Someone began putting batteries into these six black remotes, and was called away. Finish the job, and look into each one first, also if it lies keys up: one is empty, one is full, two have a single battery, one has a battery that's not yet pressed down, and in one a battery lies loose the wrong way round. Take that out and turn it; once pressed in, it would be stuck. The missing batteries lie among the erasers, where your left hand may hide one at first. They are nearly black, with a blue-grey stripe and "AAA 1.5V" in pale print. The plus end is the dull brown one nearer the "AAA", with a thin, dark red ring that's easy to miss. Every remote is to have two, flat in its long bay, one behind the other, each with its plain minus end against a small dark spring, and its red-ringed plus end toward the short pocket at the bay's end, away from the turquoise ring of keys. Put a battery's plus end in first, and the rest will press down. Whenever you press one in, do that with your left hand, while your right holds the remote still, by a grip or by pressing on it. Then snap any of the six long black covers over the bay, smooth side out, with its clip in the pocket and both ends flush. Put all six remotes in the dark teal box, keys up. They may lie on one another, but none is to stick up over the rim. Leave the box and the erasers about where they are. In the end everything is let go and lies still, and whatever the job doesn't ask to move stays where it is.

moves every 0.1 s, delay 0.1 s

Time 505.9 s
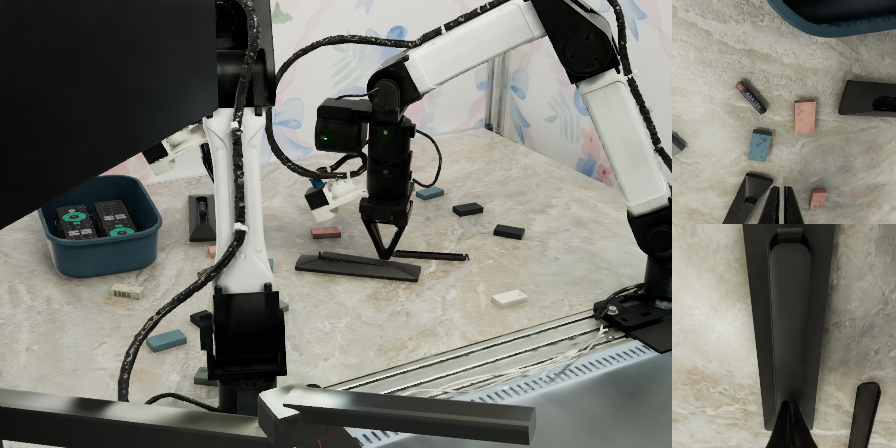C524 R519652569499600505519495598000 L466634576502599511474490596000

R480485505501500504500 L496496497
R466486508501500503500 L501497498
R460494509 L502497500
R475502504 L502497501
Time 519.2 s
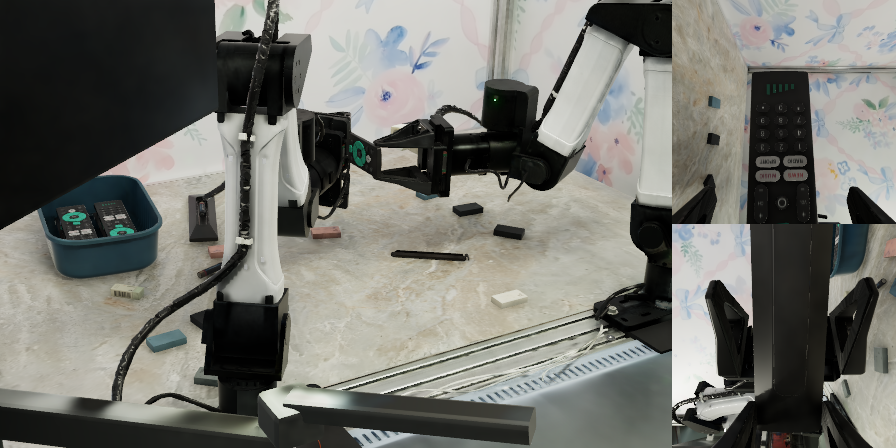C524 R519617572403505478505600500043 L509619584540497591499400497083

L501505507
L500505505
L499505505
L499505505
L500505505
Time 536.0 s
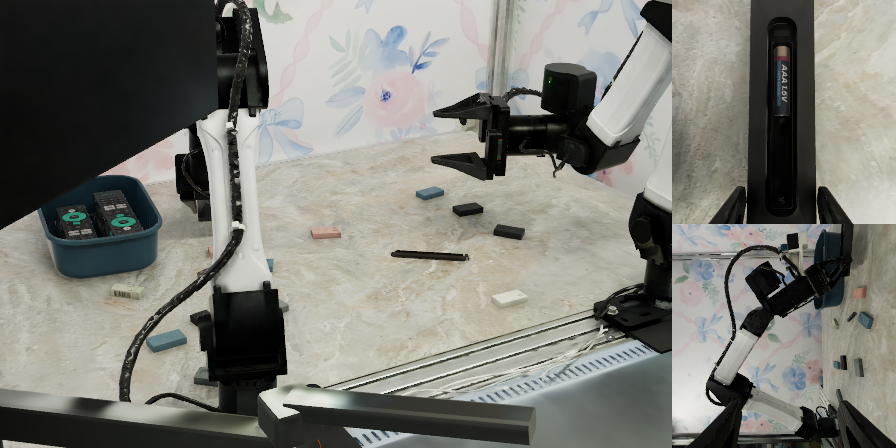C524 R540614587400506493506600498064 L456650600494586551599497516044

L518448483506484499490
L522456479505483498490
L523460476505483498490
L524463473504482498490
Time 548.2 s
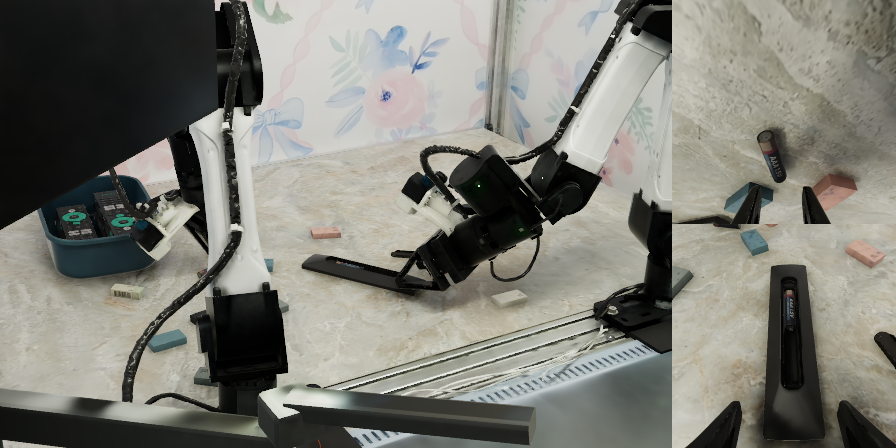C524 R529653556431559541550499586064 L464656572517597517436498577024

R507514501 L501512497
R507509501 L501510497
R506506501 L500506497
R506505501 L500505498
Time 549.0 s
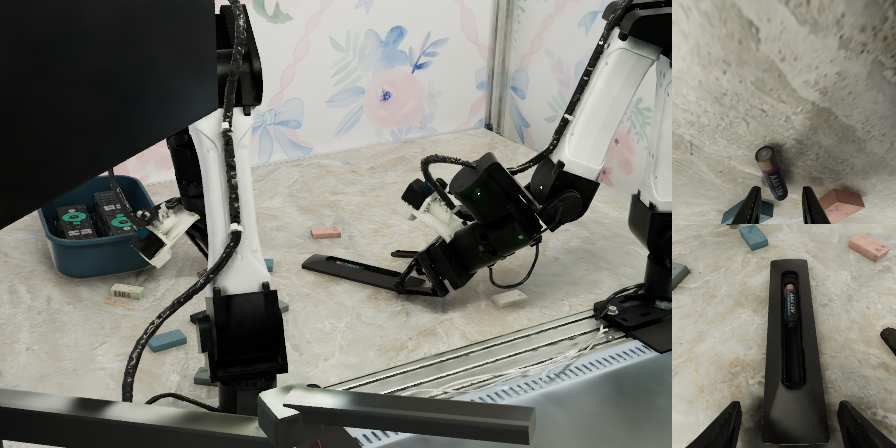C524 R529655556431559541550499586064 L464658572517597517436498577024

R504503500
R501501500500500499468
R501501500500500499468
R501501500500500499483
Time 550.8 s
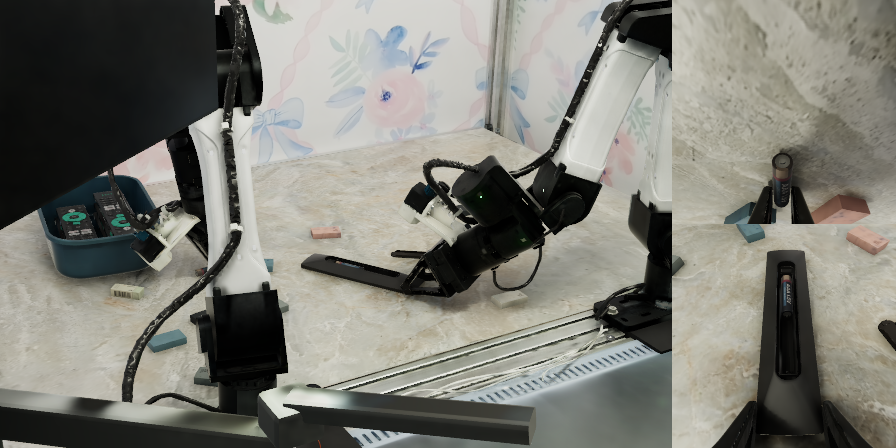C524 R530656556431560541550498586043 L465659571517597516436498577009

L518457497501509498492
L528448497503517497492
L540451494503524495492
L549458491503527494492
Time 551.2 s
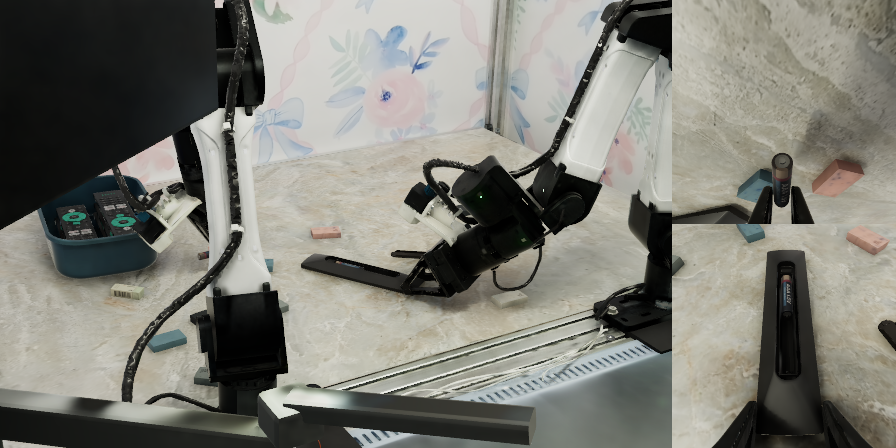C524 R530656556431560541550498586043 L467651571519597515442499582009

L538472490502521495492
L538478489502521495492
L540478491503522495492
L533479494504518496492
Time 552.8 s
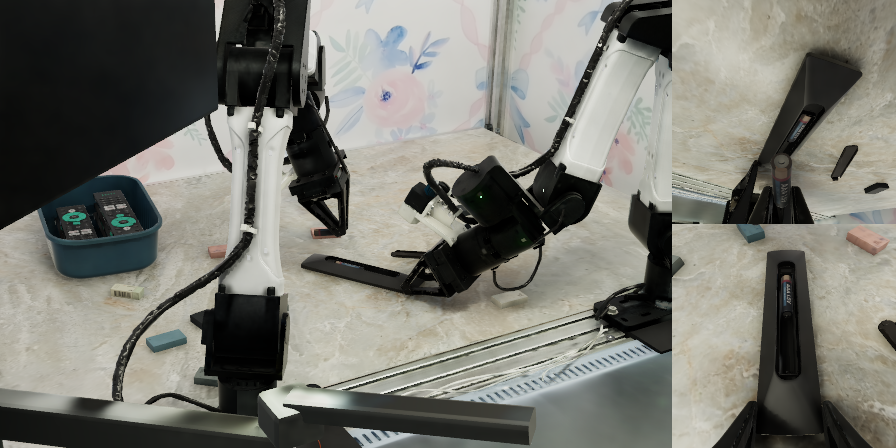C524 R530656556431560541550498586043 L509642564540592496517497598009

L535502493501518494492
L531503493501517495492
L531504495501518495492
L528507494501514496492
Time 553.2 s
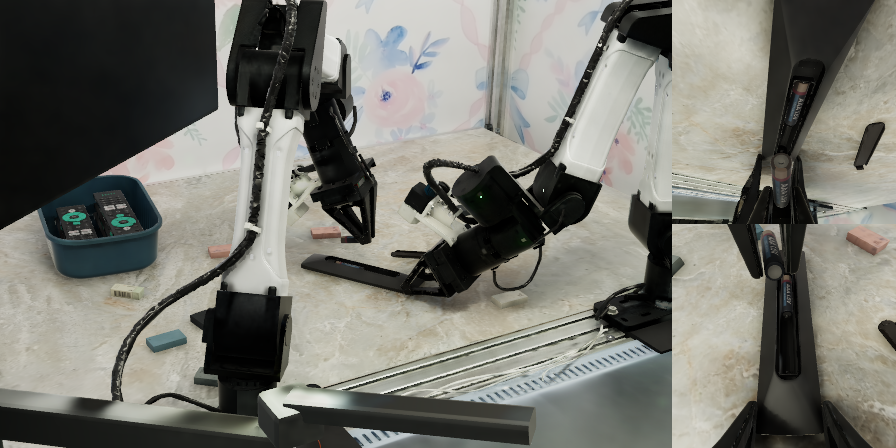C524 R530656556431560541550498586043 L517644562542590490534495594009

L523507494501510496492
L517507495501506497492
L514508496500504497492
L513509496499503498492
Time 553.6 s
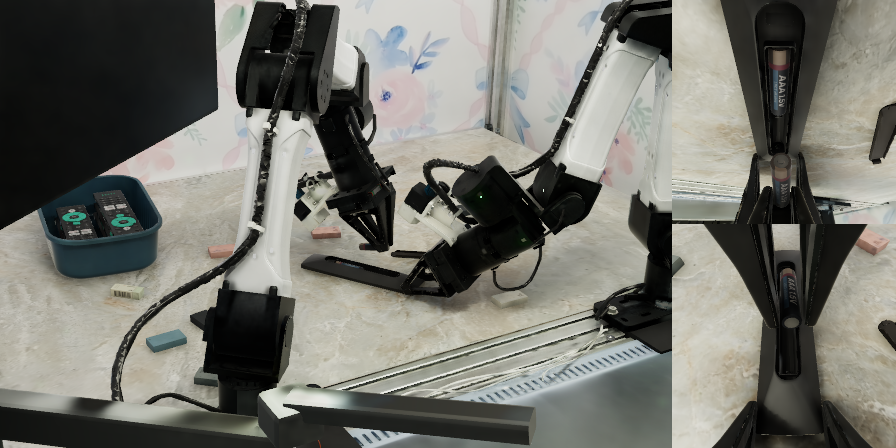C524 R530656556431560541550498586043 L523646561542590487543494590009

L512508496499503498492
L510508495499502498492
L508508494498502498492
L507509494497502499492
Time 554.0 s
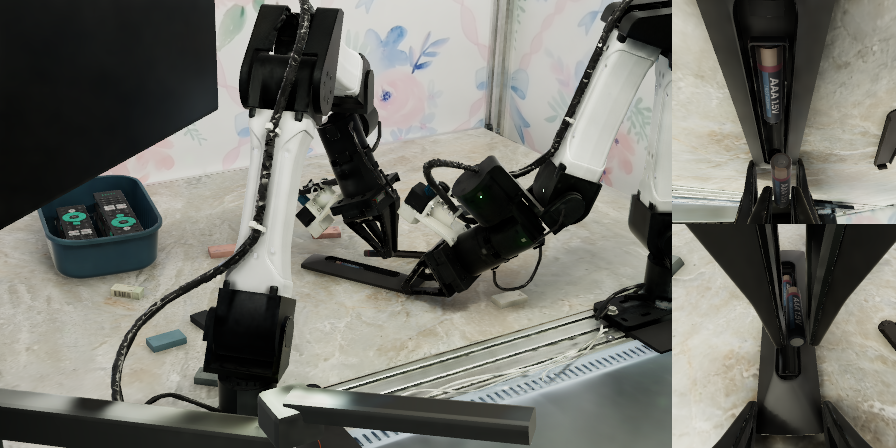C524 R530656556431560541550498586043 L524649561542590486544494590009

L507507495497502499492
L507504495
L507500496
L507498497
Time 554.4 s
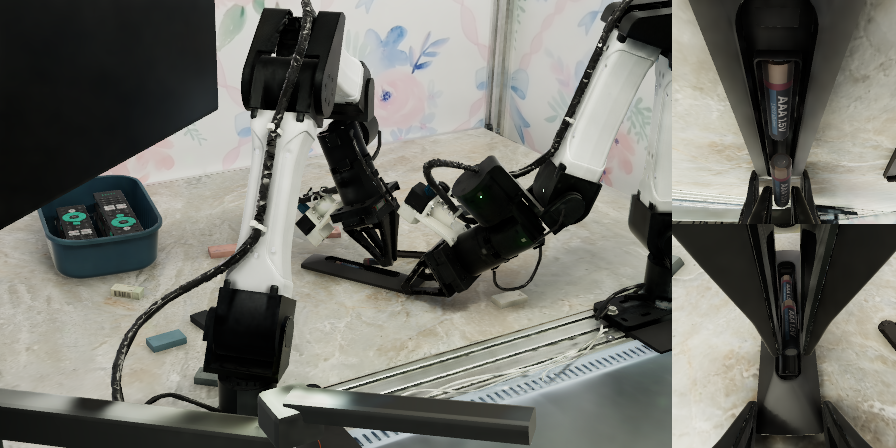C524 R530656556431560541550498586043 L524651561542589483544496590009

L507498497
L507498496
L506498497
L504498498
L502499499
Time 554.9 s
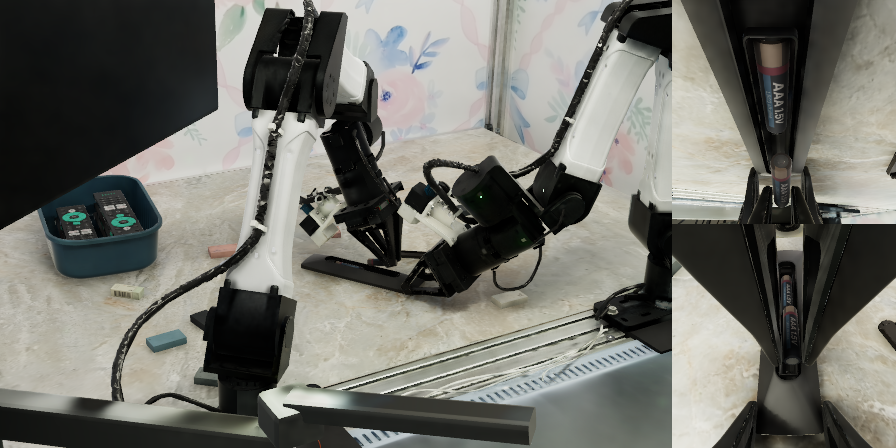C524 R530656556431560541550498586043 L526651560543589482545496589009

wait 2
L500502499
L500505498498500500492
L500508498
L500509498
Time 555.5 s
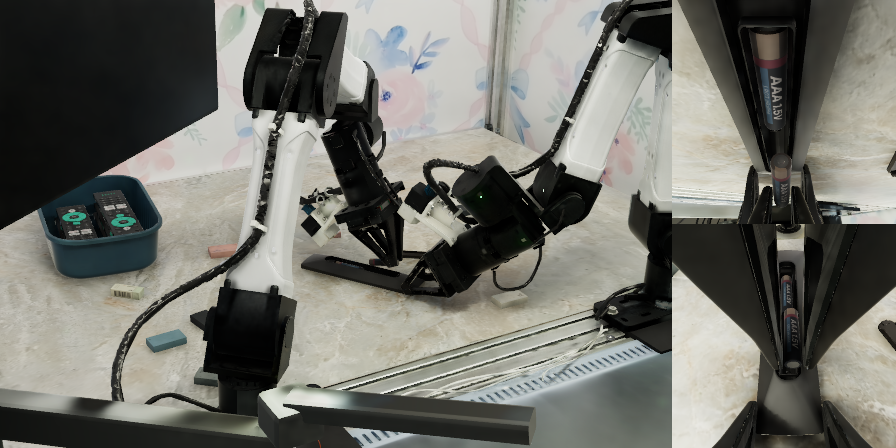C524 R530656556431560541550498586043 L526651560543589482545496589009

L499511497497500501492
L499511497497500501492
L499511497497500501492
L499508498
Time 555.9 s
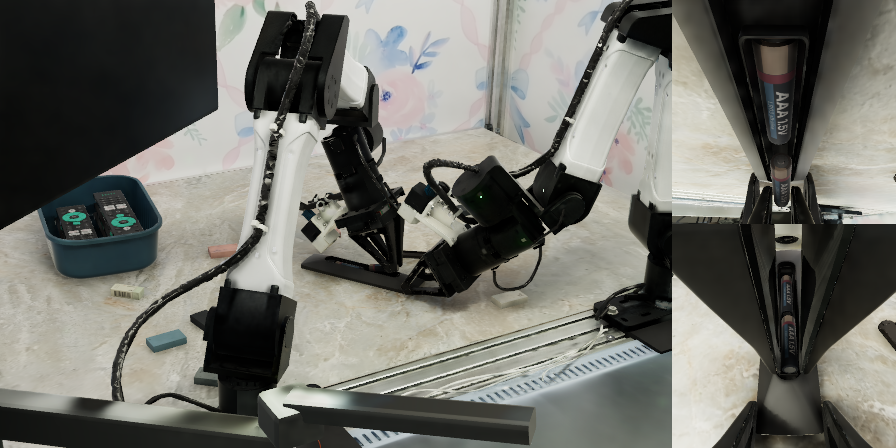C524 R530656556431560541550498586043 L526653559543588480545498589009

L499505499
L499504499
L500503499
L500503499
L500503499
L499503499
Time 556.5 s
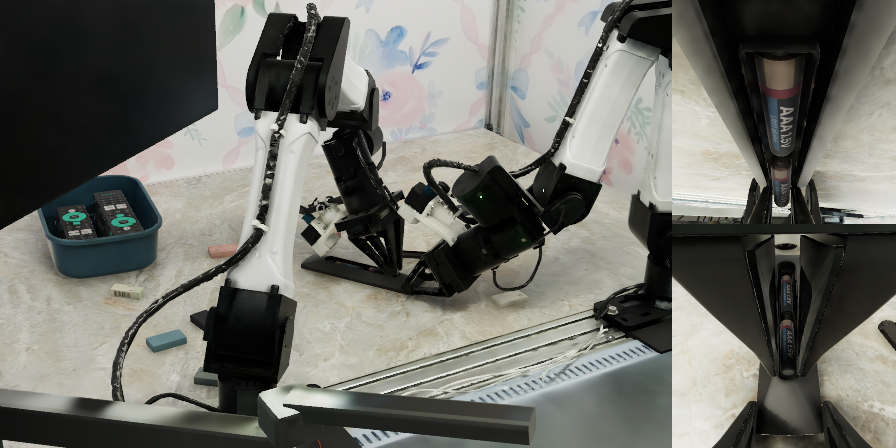C524 R530656556431560541550498586043 L526654559542588479545499589009

L499502499
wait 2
L493501502501500500492
L488500505
L487500505502500499492
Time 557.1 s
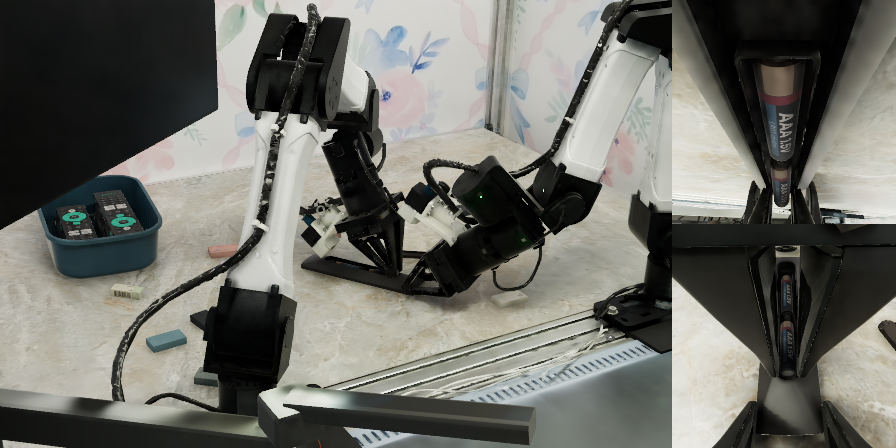C524 R530656556431560541550498586043 L526655559542588479546499589009

L489500504
L492500503
L494499503
L494499503
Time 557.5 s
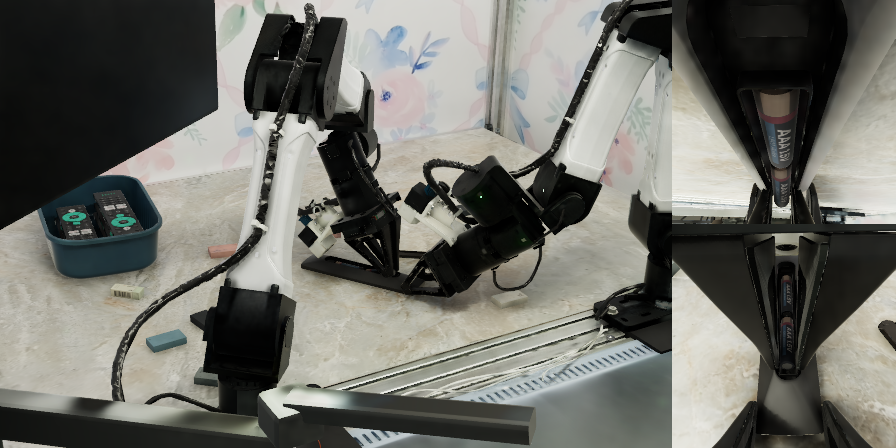C524 R530656556431560541550498586043 L525655559543588479547498588009

L494499502
L494499502
L495499502501499502514
L495499502501499502506
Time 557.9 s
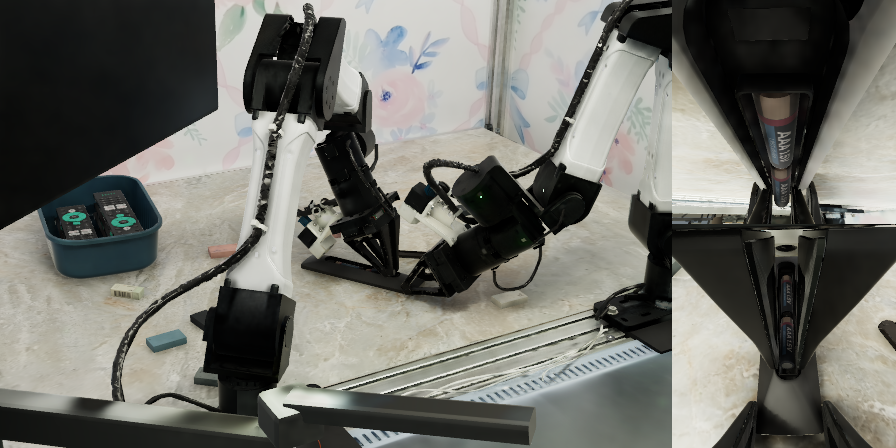C524 R530656556431560541550498586043 L524655559545587479547497588010

L495499502
L498501500
hold
hold
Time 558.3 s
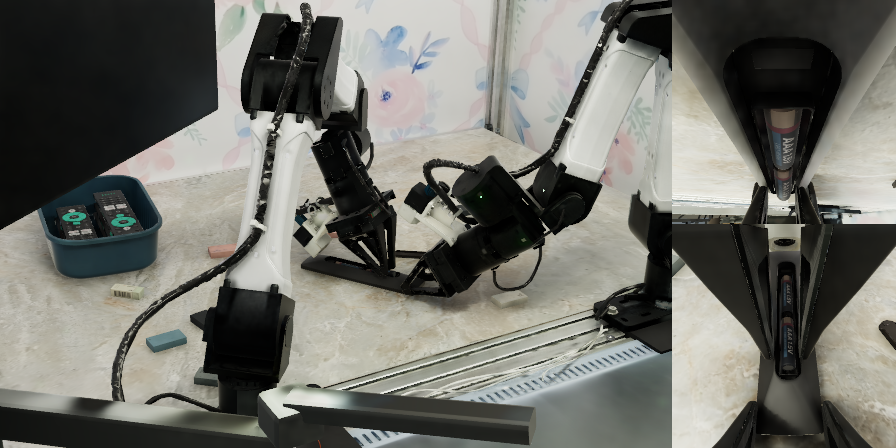C524 R530656556431560541550498586043 L523655560545587480545497589015

hold
L501495501502501501500
L501490503503501501500
L501489503504500500500
L502487503504500499500
L506485502505500501500
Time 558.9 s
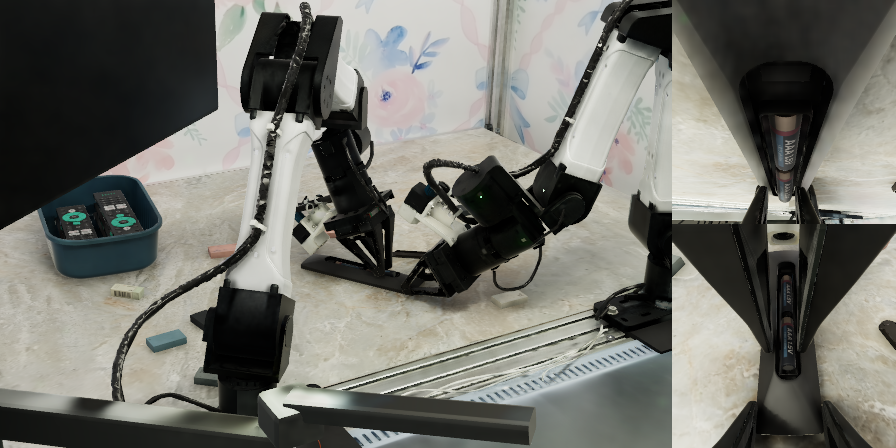C524 R530656556431560541550498586043 L521655560541589481546497589015

L511484502506499504500
L512484501505499503500
L512486501503500500500
L509489501502499498500
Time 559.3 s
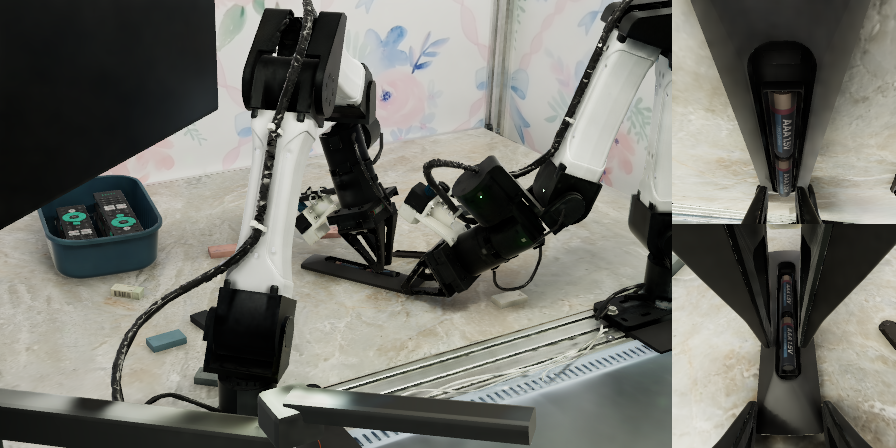C524 R530656556431560541550498586043 L522653560535592485547497588015

L507490502501499496500
L508489502501499496500
L509489501501499495500
L508490502501499496500
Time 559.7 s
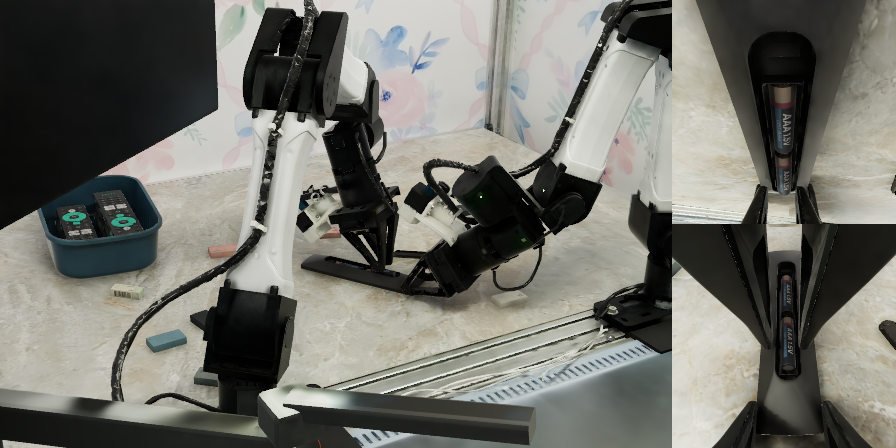C524 R530656556431560541550498586043 L522653560534593485546497589015

L507490501501500496500
L506493501501500497500
L505495501
L503497500
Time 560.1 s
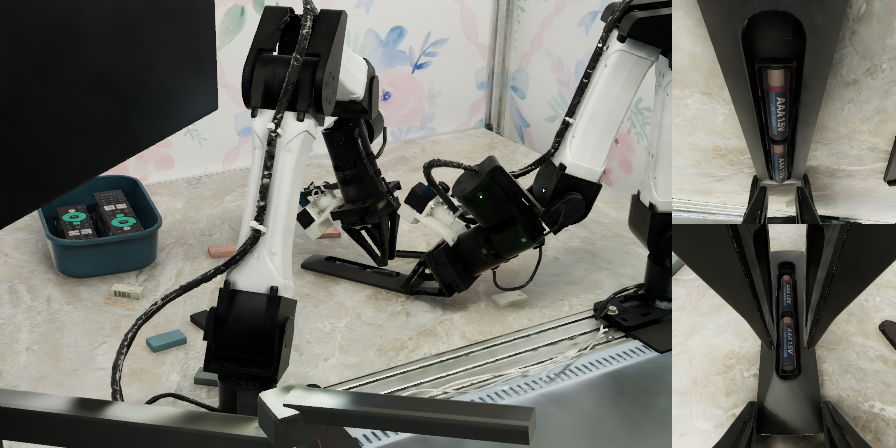C524 R530656556431560541550498586043 L523651561537592486545495589015

L502499500
hold
hold
hold
L499502498499500500485
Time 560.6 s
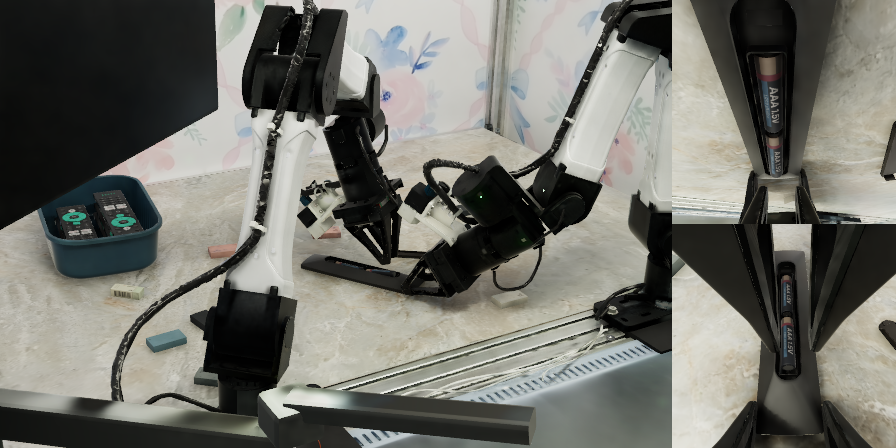C524 R530656556431560541550498586043 L524651561537592487545495589015

L498503497499500500485
L498503497
L498503497
L498503497
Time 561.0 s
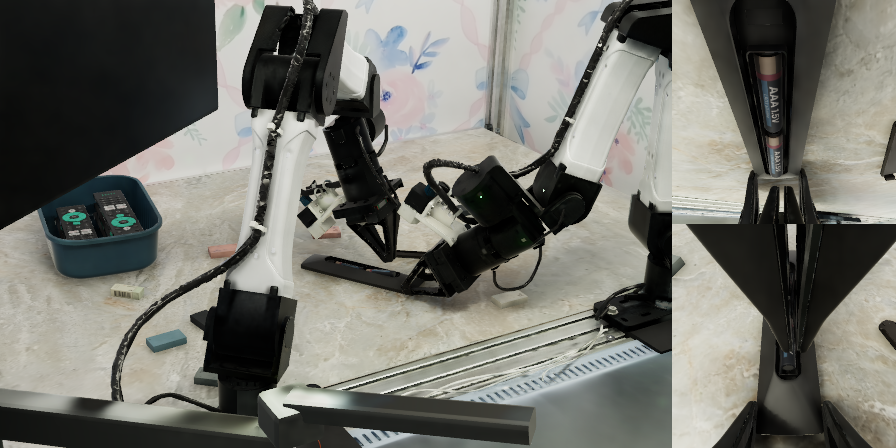C524 R530656556431560541550498586043 L524651561538592486545495589000

L498503497
L499509497497500501500
L499514497496500501500
L498518497495500502500
L498522496494500502500
L494533495493500504500
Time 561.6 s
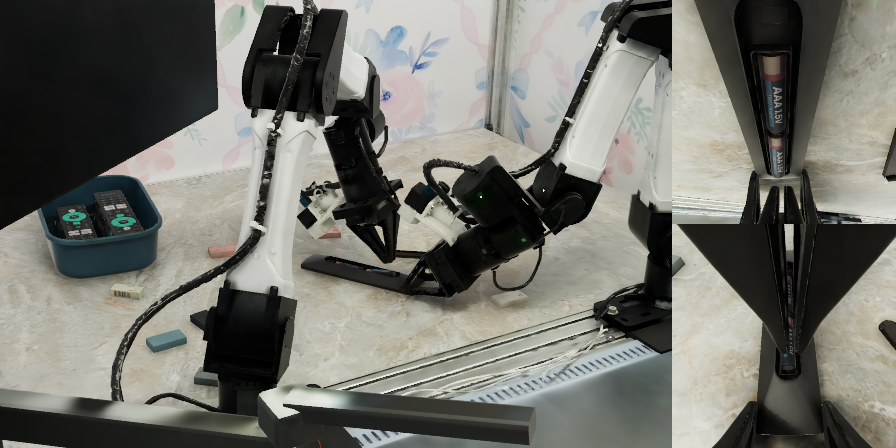C524 R530656556431560541550498586043 L524651560537592486545495589000

L491540494493501506500
L489542495494501507500
L490534496496501507500
L491530497496500506500
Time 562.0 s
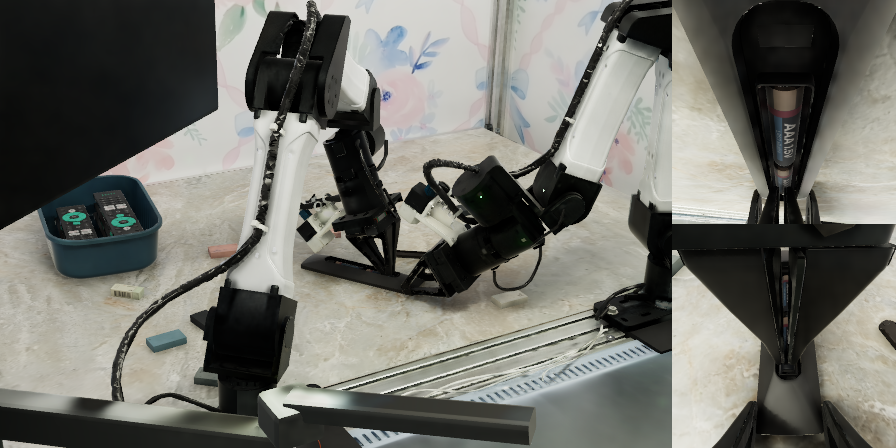C524 R530656556431560541550498586043 L524655560537591483545498589000

L490530497496500506500
L495516498497500503500
L499502500498500501500
L499503500
L498504500
L498504500
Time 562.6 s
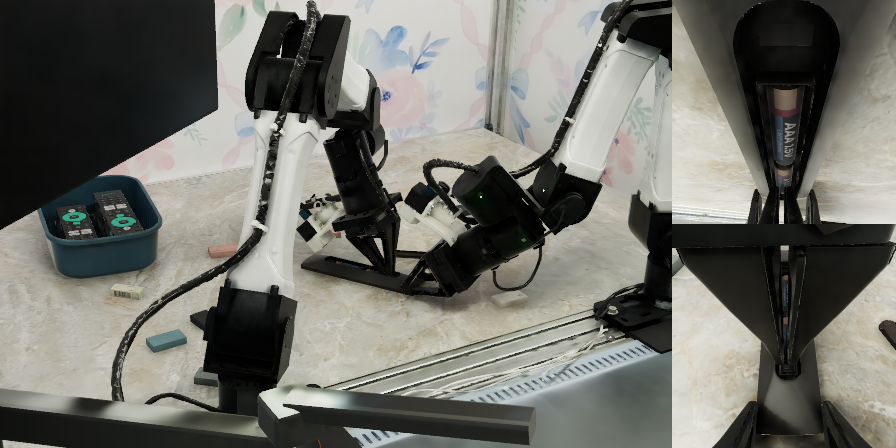C524 R530656556431560541550498586043 L524655560537591483545499589000

L498504500
L498504500
L498504501
L498505501
L498506500
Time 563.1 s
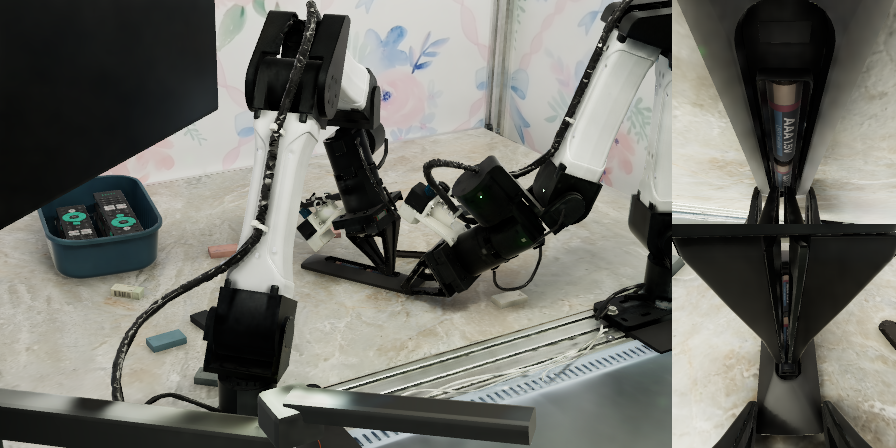C524 R530656556431560541550498586043 L524655560537591483545498589000

L498507498
L498506498
L499504499
L499503499
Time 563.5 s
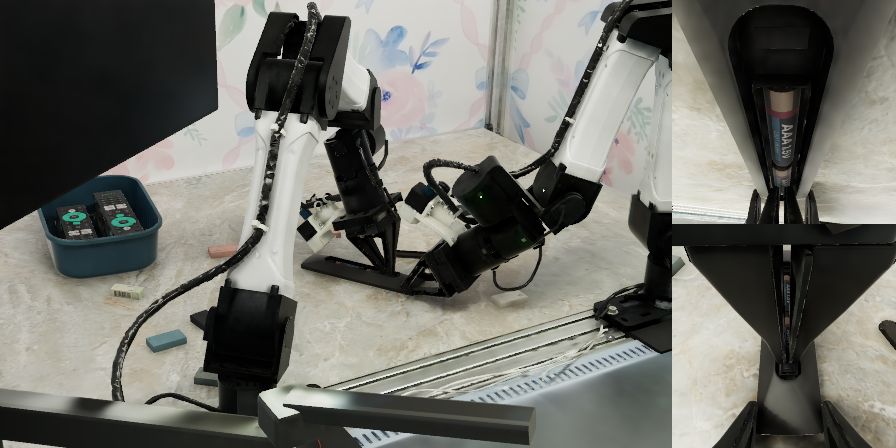C524 R530656556431560541550498586043 L524655560536591482545500589000

L499503499
L499503499
L499503499
L499503499
L499503499
L499503499
L499503499
L499503499
L499503499
R500500500500500500521 L499503499
R500499500500500500521 L499503499
R512491501500499499515 L499503499
R519480502500498500500 L499503499
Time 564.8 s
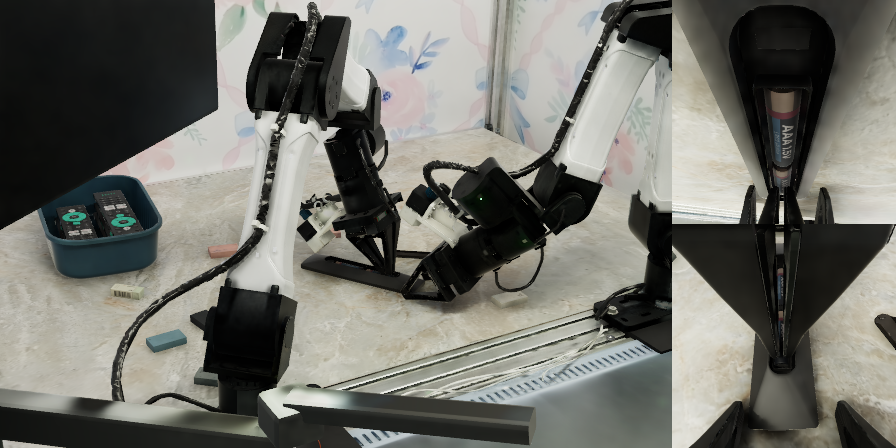C524 R532657557433561542551497586062 L524655560536591482545500589000

R527474503499496497500 L500491499
R523469504498496497500 L500479499
R521470506498495495500 L497471501501500500500
R523474506498495492500 L494463503
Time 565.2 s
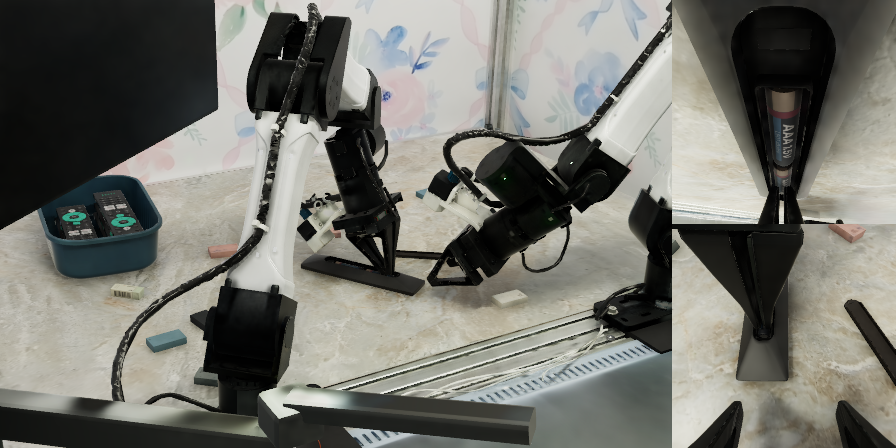C524 R543651558436567539549496587062 L523655560535592480545502589000

R524472505497494491496 L494456508508500497500
R523467505497493492500 L494451512514500495500
R525465507497492492493 L495457511513500495500
R528466507497491491495 L497461509512501495500
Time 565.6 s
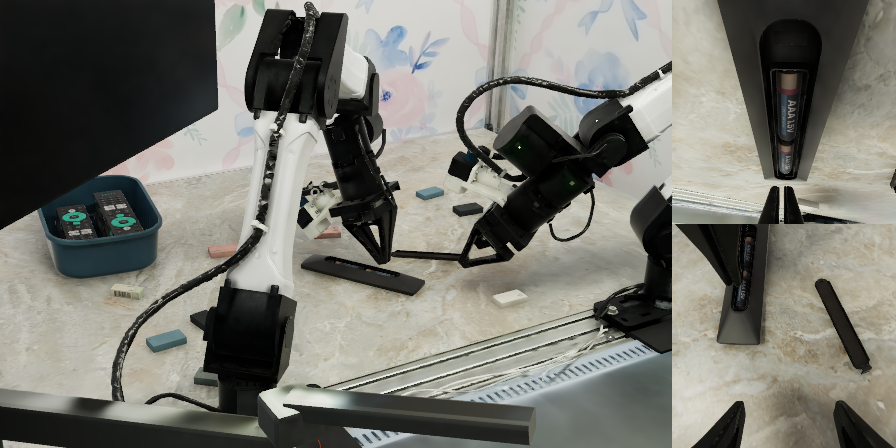C524 R553644561444575534545493589057 L521649561535592483545499589000

R519473504498492494500 L500470506509501496500
R520473504498491494500 L501475505507501497500
R522472507497491494500 L501475505507501497500
R519468509498492496500 L501475505507501497500
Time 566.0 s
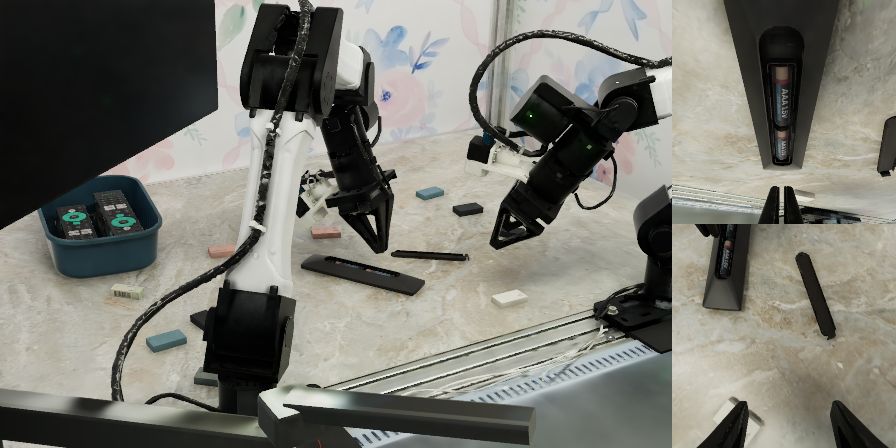C524 R561640564453583530542491590055 L521647561535592485545497589000

R518465513499490497491 L501476505507500497500
R519468514499488495491 L501480505506500497500
R522468519499488495495 L501488504504500498500
R516476525499486494494 L501497502
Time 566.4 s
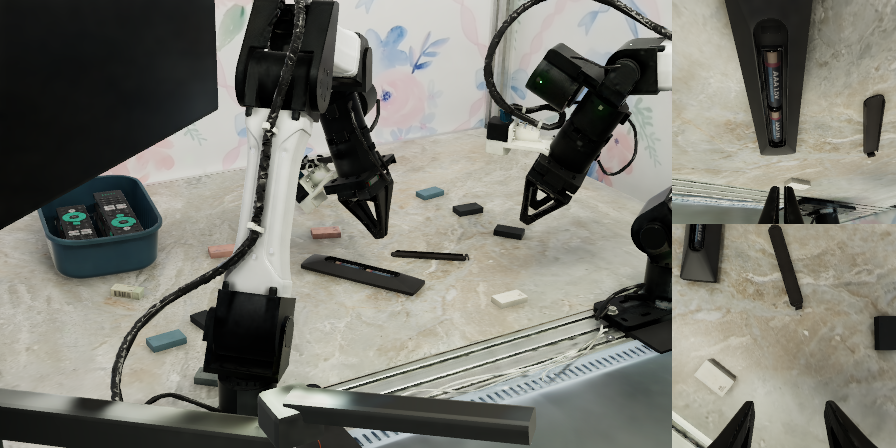C524 R571633570462589525541491591047 L521642562537592490546491588000

R510483531498484493494 L502502500
R504489533499484494500 L502502500
R485497529501484496493 L502502500
R469503524503484497493 L502502500
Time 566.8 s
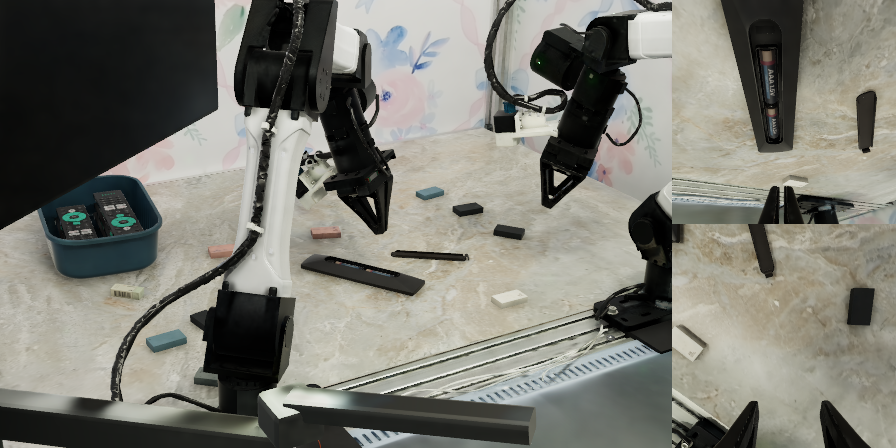C524 R579634579478597512533496594038 L521641562537592491546490588000

R458506523504486498500 L501502500
R451508524506490497500 L501503500
R448508524507493497500 L501503500
R447508522508495498500 L500503500
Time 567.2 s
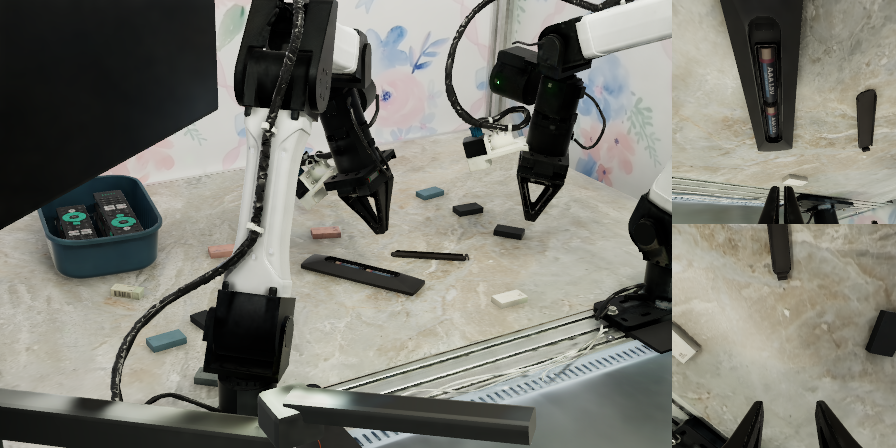C524 R571640579488599503519499598035 L521641562538592491546490588000

R447509520507497498500 L500503500
R449509517506498498500 L500503500
R452508514505498499500 L500503500
R458505513505499501500 L500503500
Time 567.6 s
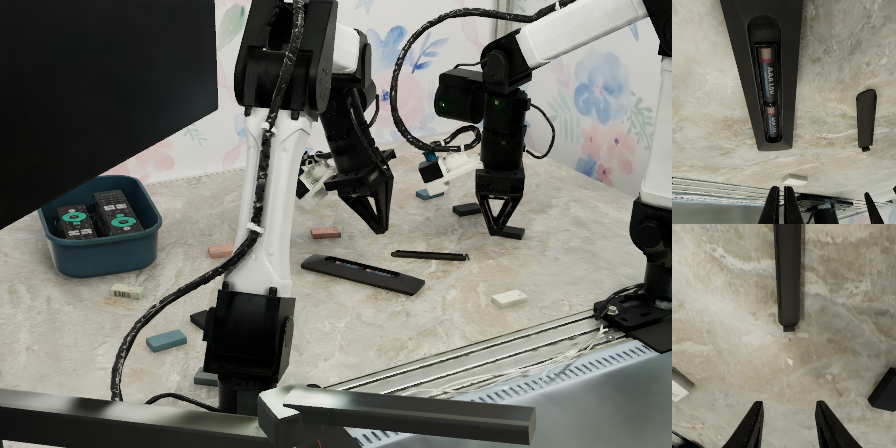C524 R557648581500600501512499599035 L521641563538592491546490588000

R464502512506500503500 L500502500
R467500511506500505500 L500502499
R469499510506500506500 L500502499
R471499510505500507500 L500502499
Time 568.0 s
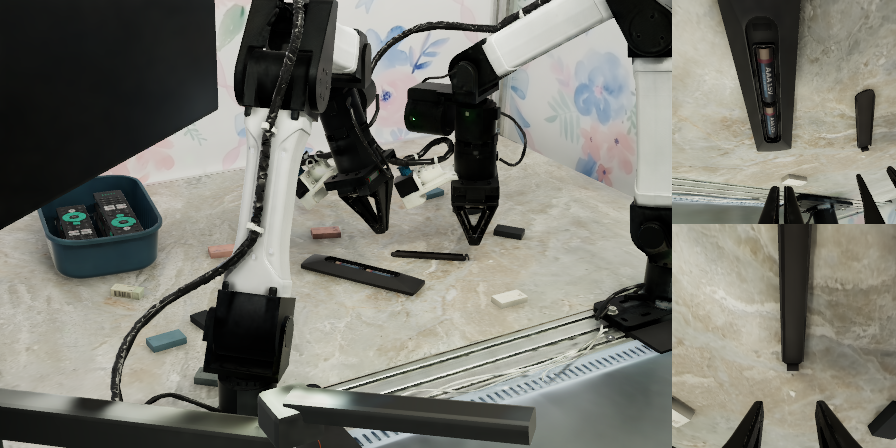C524 R552651581504600502511498599035 L521641563538592491546490588000

R472499510505500507500 L500502499
R473498510505500507500 L500502499
R472498510505500507500 L500502499
R472498510505500507500 L500502499
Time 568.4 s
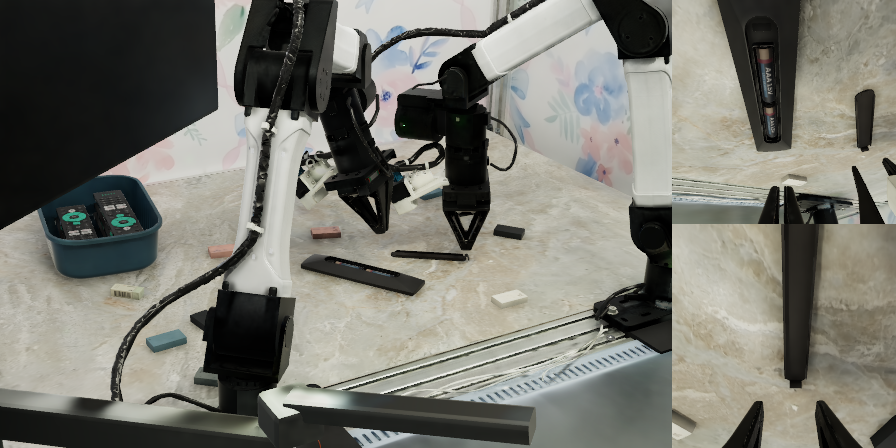C524 R549652580505600502511498599035 L521641563538592491546490588000

R474497510505500508500
R477496510505500508500
R479494510505500508500
R480494510505500507500
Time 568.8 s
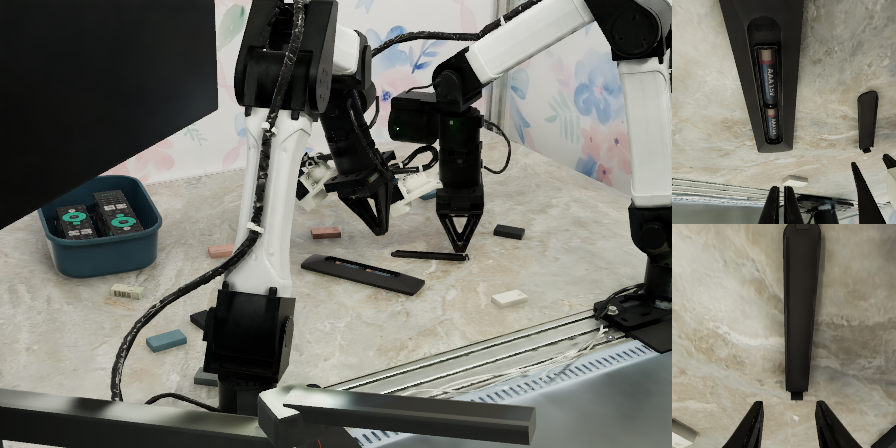C524 R547653580505600502511497599035 L521641562538592491546490588000

R480494510504500507500
R480494510504499507500
R483495508504499507500
R489497505503499504500
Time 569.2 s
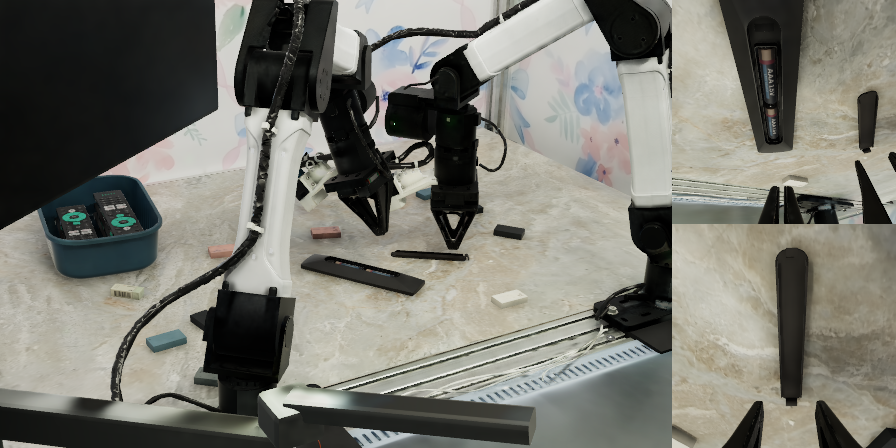C524 R544652582501600504512496599035 L521641562538592491546490588000

R495499502
R498499501
hold
hold
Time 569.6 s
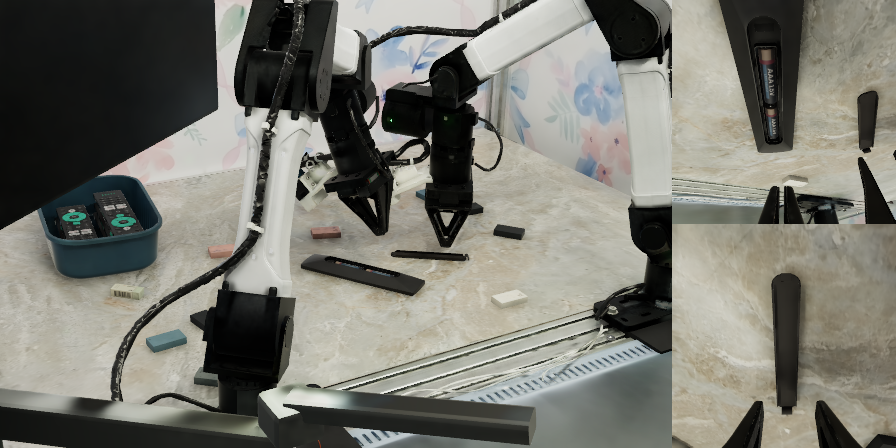C524 R542652583499600506511494599035 L521641562538592491546490588000

hold
R500506500
R501511499
R501514498
R503515497
R505516496
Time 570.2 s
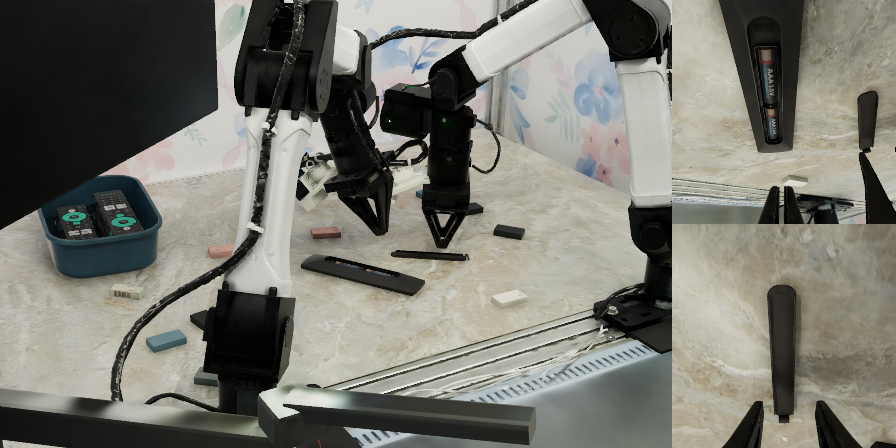C524 R541653583497600507511493599035 L521641562538592491546490588000

R505515497
R506516497
R506514497
R507513496498500498500
